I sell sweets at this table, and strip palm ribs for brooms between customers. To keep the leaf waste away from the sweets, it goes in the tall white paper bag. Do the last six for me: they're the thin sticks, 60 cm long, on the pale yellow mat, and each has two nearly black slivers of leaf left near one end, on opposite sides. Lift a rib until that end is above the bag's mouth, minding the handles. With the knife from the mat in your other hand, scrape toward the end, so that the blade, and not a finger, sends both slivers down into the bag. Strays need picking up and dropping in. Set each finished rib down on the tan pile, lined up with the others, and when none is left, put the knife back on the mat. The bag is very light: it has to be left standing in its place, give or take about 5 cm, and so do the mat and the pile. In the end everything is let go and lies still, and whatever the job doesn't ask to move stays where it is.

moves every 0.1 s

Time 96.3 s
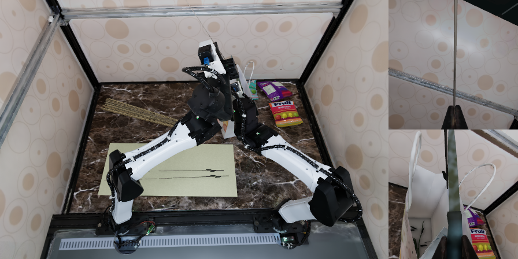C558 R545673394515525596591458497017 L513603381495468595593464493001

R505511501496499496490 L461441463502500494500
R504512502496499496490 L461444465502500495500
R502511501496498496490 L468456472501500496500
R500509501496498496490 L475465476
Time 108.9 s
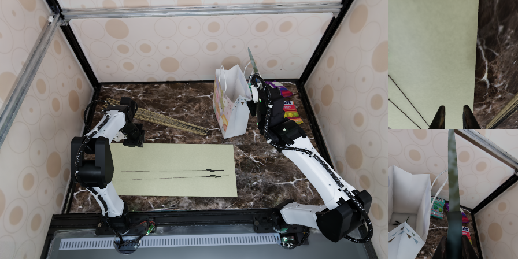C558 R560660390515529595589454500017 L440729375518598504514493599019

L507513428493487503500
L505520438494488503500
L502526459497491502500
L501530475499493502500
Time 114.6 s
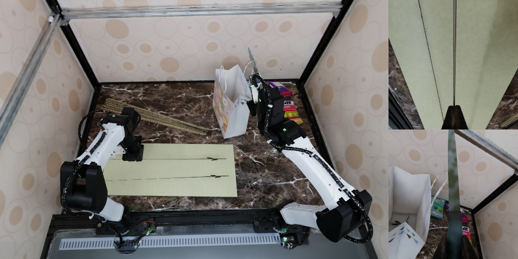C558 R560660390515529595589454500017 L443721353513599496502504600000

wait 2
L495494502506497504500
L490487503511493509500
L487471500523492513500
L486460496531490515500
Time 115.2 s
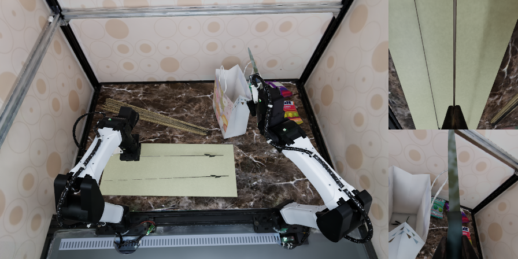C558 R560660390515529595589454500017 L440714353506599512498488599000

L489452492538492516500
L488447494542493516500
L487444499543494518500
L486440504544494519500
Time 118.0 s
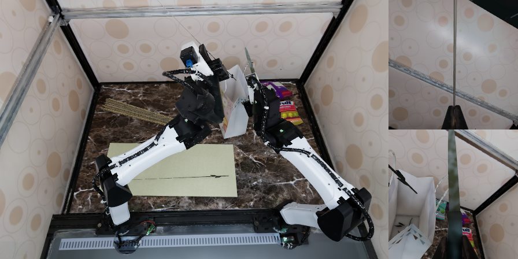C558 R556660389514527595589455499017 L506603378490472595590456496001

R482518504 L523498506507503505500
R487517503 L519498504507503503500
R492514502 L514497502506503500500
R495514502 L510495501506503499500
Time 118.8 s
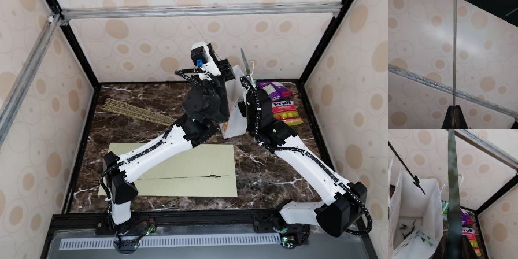C558 R552661390516527595590456498017 L510603379493469595592460494001

R496514502497500498490 L507496500504503498500
R498509501 L505498500503502499500
R499503500 L503499500
hold
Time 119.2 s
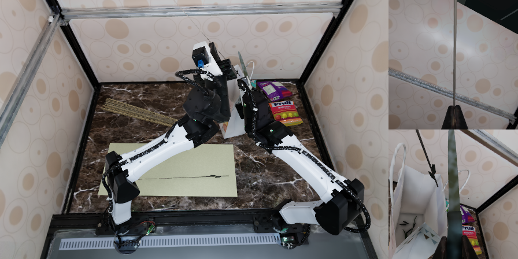C558 R552664390516529594589454499017 L511602380494466594591459490001

hold
hold
hold
L500502501
hold
L501502500
L500502500
hold
hold
L500502500
L500502501
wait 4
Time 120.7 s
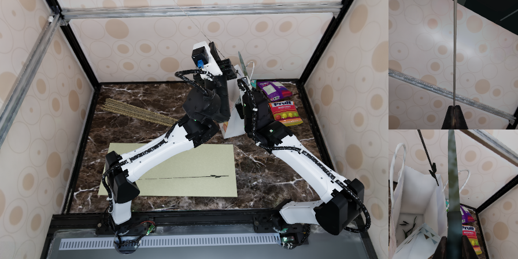C558 R552664390516528594589454499017 L511602379494466594591459490001

hold
hold
hold
hold
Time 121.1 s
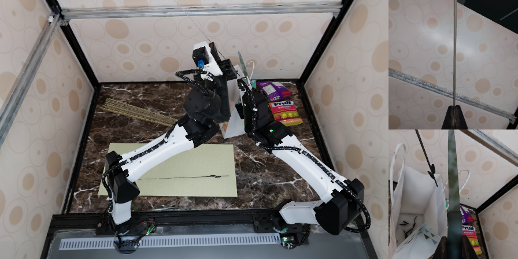C558 R552664390516528594589454499017 L511603380495466594591460491001

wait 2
R491504500 L505511506
R481509500 L510522512
R477512502 L510520512
R480515504 L509514509
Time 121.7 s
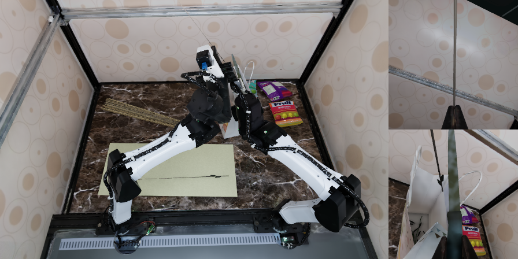C558 R545667390514529595589454501017 L513608383494467594592462493001

R492514506 L505504503502501497500
R501512507 L501498499502501496500
R506511509 L500496498502501496500
R506513511 L500495498502502496500
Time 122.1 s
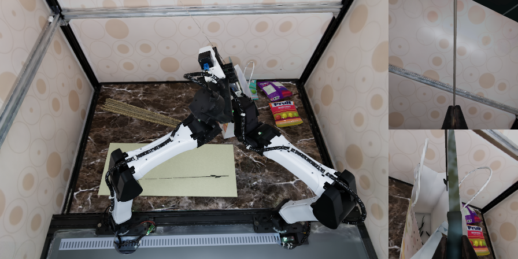C558 R544670391515529595589454499017 L514609383494467594592462493001

R506514511 L500493496502502496500
R504513511 L499490495502502496500
R501509510 L497486492502501497500
R499507509 L495481490502501497500
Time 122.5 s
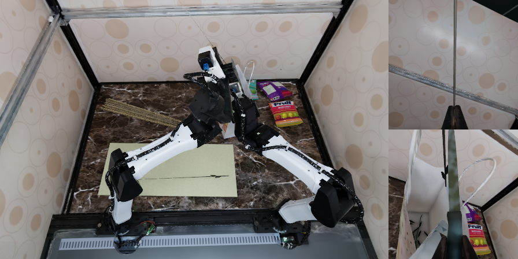C558 R546674393517529594589455497017 L514609383494467594592462493001

R499505507 L492475486502501496500
R499505506 L488469483502501496500
R499504506 L483464480502501497500
R500504506 L479459475502501497500
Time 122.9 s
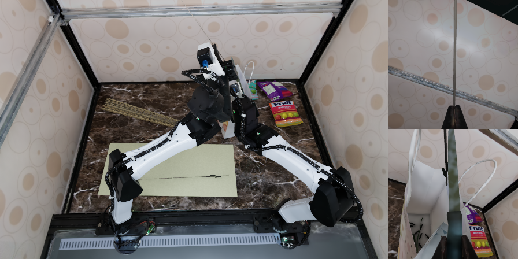C558 R546674393516527595590456497017 L513606382494468594593463493001

R501506505499498498490 L474452470502501496500
R503508504498498497490 L468445466503501495500
R505512504496499496490 L463440463503500493500
R505513504496499496490 L460438462504500492500
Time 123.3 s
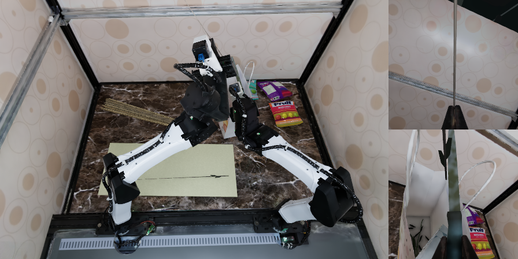C558 R546674394516526595590457497017 L509595376495467594592462492001

R501509503497499497490 L466450469502500494500
R500509503497498497490 L476465477
R497509502497498497490 L489477484
R495509502497498497490 L496484489
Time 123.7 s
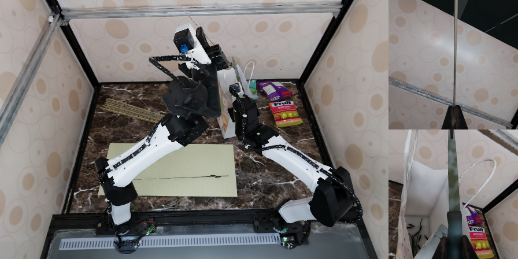C558 R547675394516527595590457497017 L502584370493466594591458491000

R492504500497498497490 L503492494
R492500498498499497490 L511502499
R490492494498499498490 L520516507499500503500
R490483492 L522523511
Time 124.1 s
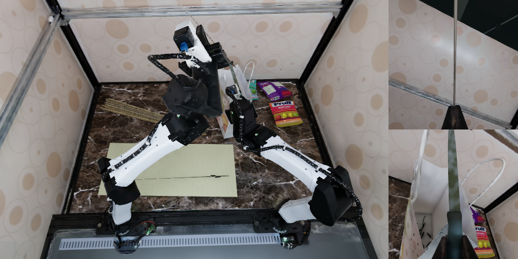C558 R544676393515528595589455500017 L504585371493466594591459492000

R492478491 L522530515
R494477491 L522533518
R499485494 L520535519502501497500
R503489496 L516533521503502496500
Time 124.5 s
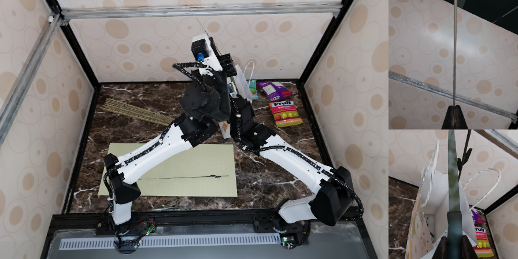C558 R540671391514529595589455501017 L510597377494468595593463494001

R506490498 L508527516503502495500
R507488498 L501520511503502495500
R508488500 L495508503504502495500
R510487501 L490498498504502495500
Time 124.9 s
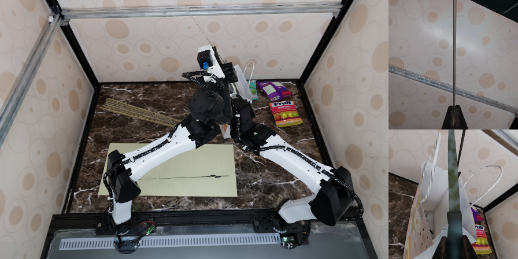C558 R541673390515530594588453501017 L513608382495468595593463493000

R511490504503501501490 L487488494503502495500
R512495507503501501490 L485482492503501495500
R514499509503501501490 L485480491503501496500
R514504509 L485480491502500497500
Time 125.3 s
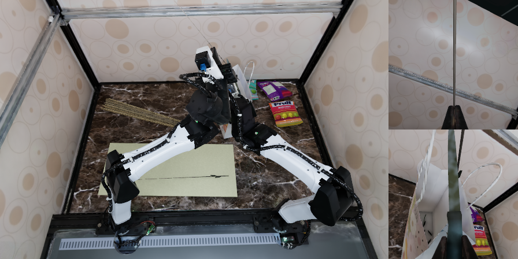C558 R543673391515530594589454500017 L513608381495467594592461491000

R512504508 L484478489502500498500
R509502508 L482476488
R508499507 L479471485
R507498506 L478467482
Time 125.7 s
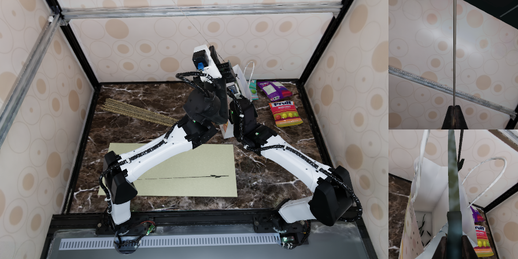C558 R544676393515530594589454501017 L511605380496467594591461490000

R507498505 L477465481
R507498504 L476464480
R508500503 L478468482501498498500
R509502503 L478469482501498498500
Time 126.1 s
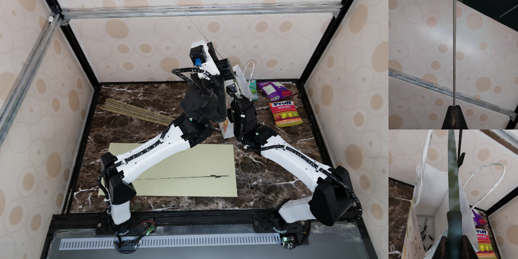C558 R543675394512527595590456501017 L510602379497467594592462490000

R506503501498503498490 L486468483502498497500
R503504499498503497490 L493468484502497497500
R496493492498503498490 L495471486502497497500
R485480486 L503488494
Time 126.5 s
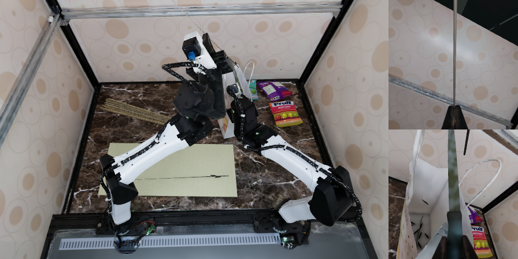C558 R545675393516528595589454499017 L507592376493465593590458490001

R485479488 L509503499
R489481493 L509505500
R497490497 L505500497
R497493497 L502497496
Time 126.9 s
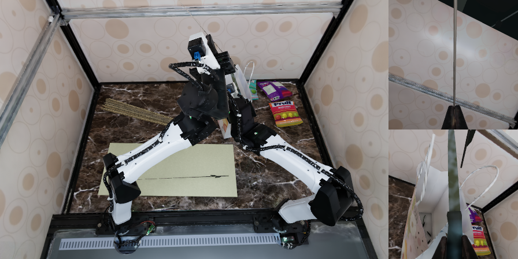C558 R542672391516529594588453499017 L509594377493466594591460492001

R496492498 L502496495
R496491499 L502496495
R496491500 L502497496
R496493500 L501499498
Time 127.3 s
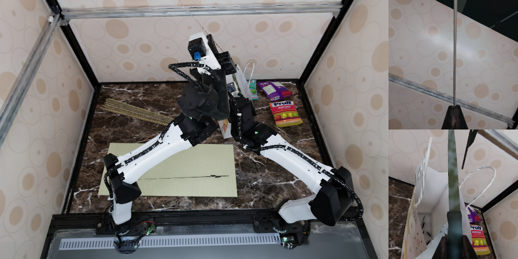C558 R542671391516528594589454498017 L509593375494466594591460491001

R497496499
R498499499
hold
hold
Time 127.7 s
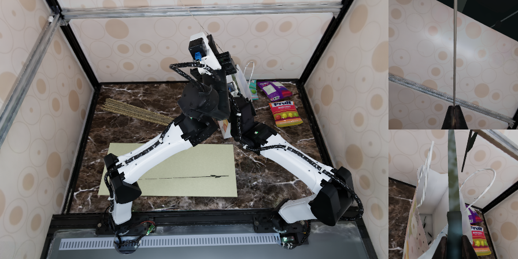C558 R542670391516528595589455499017 L509594375493466594591460492001

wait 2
R508512508 L496494497
R516524516 L492490494
R514525515 L486481488
R510521511 L481474483
R501510507500496499490 L476472482
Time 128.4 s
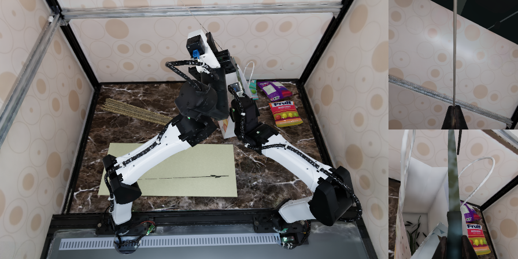C558 R547674394518528594589455496017 L508590373494466594591460491001

R502506505500496499490 L472473483
R507504503499496498490 L474483488
R513501501499497498490 L476489491
R512494497499497499490 L483497496
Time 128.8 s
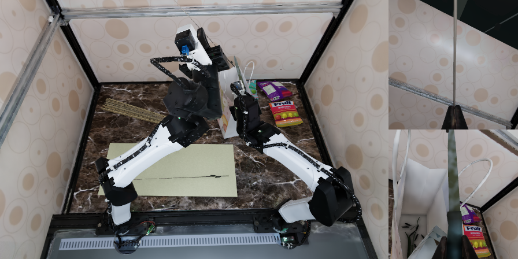C558 R549673395518528594589455496017 L503585370494466594591459491001

R508488492499496499490 L491505501
R500486489499496498490 L501516508
R495483488499497498490 L507522512
R493483490499497498490 L510528517501501497500
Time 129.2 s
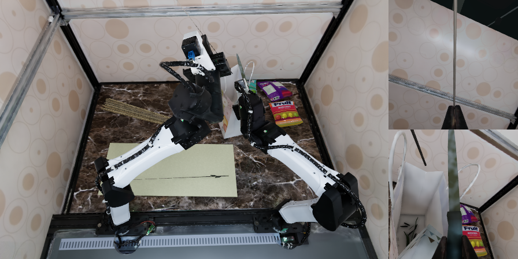C558 R550669393516528595590456498017 L506592372495468594593464493001

R493485489 L510530521502501495500
R498491492 L513534524503501494500
R502495494 L519538527503502495500
R500499496 L522533524503503496500
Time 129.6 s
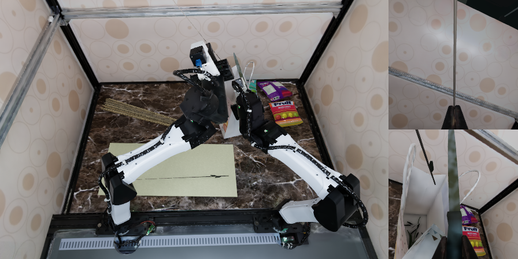C558 R548666391515529595589454499017 L510604379493468595592462494001

R496501497 L520524519503503497500
R490503498 L512511510504503496500
R486507500 L504502505504503496500
R492512504 L499498502503502496500
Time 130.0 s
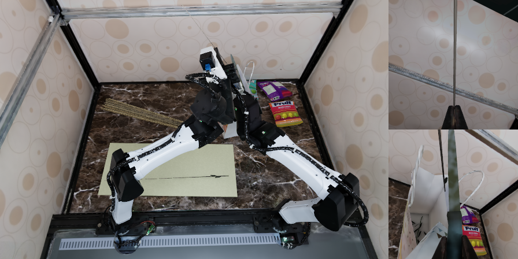C558 R545667389515528595589454500017 L515609382493468594592462494001

R497515509 L498498502503502497500
R503517511 L498498502502502498500
R504521511 L498497502502502498500
R504522510 L498497501502502498500
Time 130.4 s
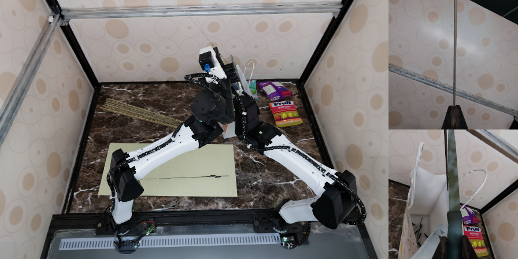C558 R545669391516528595589455498017 L514609382493467594592461493001

R502519508 L498496501502502498500
R499515507 L498496500
R498514506 L497495500
R499515506 L497494499
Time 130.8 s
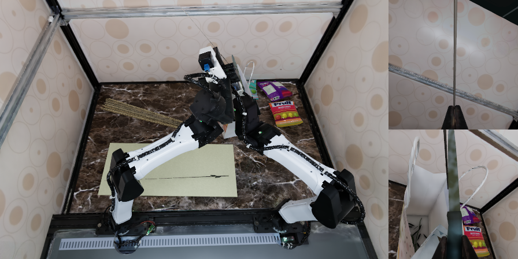C558 R546670392517527595589455497017 L514609382494467594591460492001

R499517506498498499490 L496494499
R499517506498498499490 L496492498
R498517506498498498490 L495490497
R498516505498498498490 L494489496
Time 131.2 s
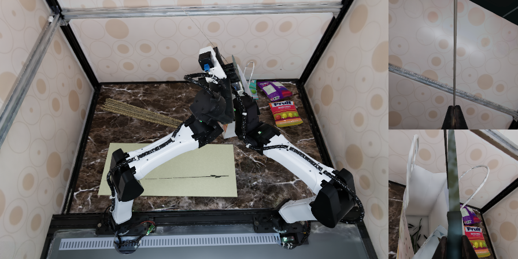C558 R546671393517527595590456497017 L515609382494467594591460492001

R499516505498498498490 L494488495
R499516505498498498490 L493486494
R499516505498497498490 L492484494
R499516505498497498490 L491482493
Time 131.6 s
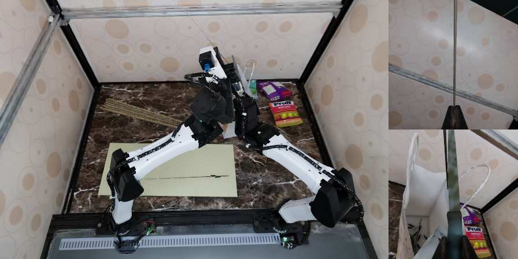C558 R546672393517527595590456496017 L515608382494467594592461493001

R499515504498497498490 L490480492
R498515504498498498490 L489479490
R498515504498498498490 L488479490
R498515504497498498490 L486478490
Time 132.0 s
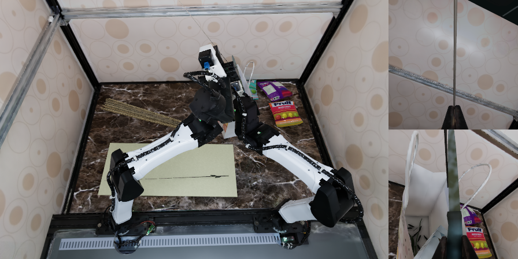C558 R546673394517527595590456496017 L514607382494468594592461493001

R498514504497498498490 L485476489502500498500
R498511503498498498490 L483474487502501497500
R499510502498498498490 L482472486503501496500
R499509501498498498490 L483475486503501496500
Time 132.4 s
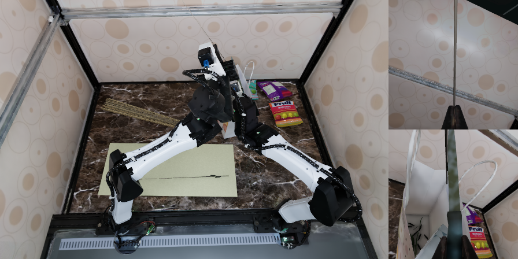C558 R546674394516527595589455497017 L514606382494468595592463493001

R499506501 L485477487503501496500
R503493497 L482475486503501496500
R508482492 L477472483503501495500
R511475489 L480477486503501495500
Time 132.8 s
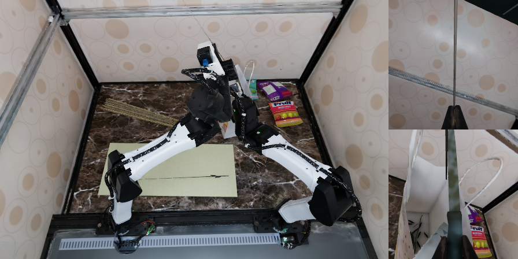C558 R547676394516530594588453500017 L512604381494468594593463494001

R513465486 L485484491503501495500
R511463487503500502490 L491492495502501496500
R510467489503501502490 L497498499501501497500
R508477492 L498499499
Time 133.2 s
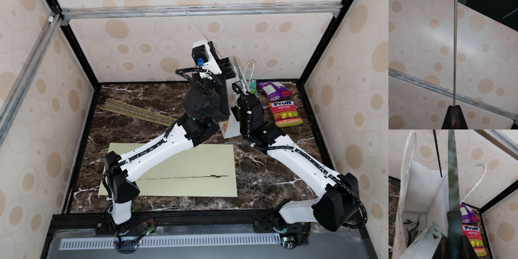C558 R549670392515530594588453501017 L510602380493467594592461493001

R506483494 L498499499
R506484495 L498499499
R505482496503501502490 L498499499
R505483496503501502490 L498499499
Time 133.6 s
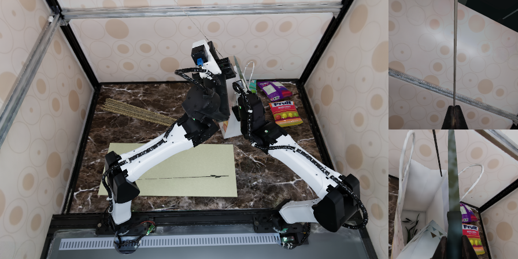C558 R549669391515530594588453501017 L510602380493467594591460493001

R504487497503501502490 L498499499
R502494498 L498499499
L498498498
R500502501 L497496498
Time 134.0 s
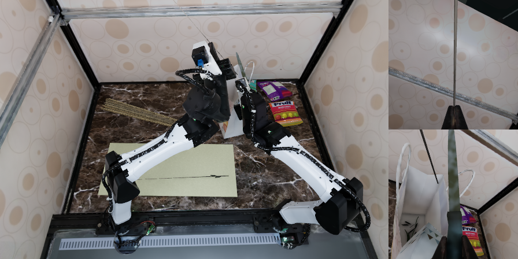C558 R550665390515528595589454500017 L511603380493467594591460493001

L497495497
L496495498
L497495498
L497496498
L499497498
